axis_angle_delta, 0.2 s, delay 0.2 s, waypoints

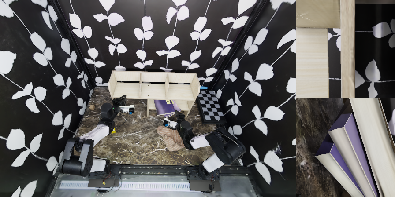R 357 -151 103, 94 23 -26, 32 -26 91, 93. L 414 208 244, 92 -40 -4, -4 1 -100, 12. Camera -113 52 893, 63 -1 -78, 1 -100 2

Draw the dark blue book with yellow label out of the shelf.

right position: -1.0 1.0 2.0; rotation: -0.15 -0.53 0.83 0.6; gripper: 9.3
left position: -0.1 0.0 0.0; rotation: 0.25 0.97 0.06 0.1; gripper: 0.0
